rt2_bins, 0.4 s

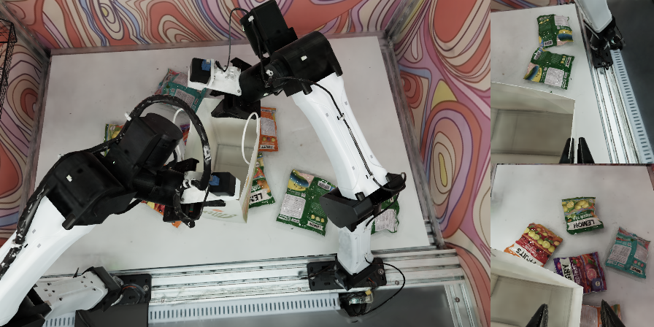R 348 -7 323, 7 70 -71, 100 -5 5, 40. L 151 -1 320, -11 -70 -71, -99 15 1, 3. Camera 31 -43 890, 31 -2 -95, -7 -100 0

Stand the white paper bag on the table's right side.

0 128 128 128 128 129 128 169 128 128 128 128 128 128 255
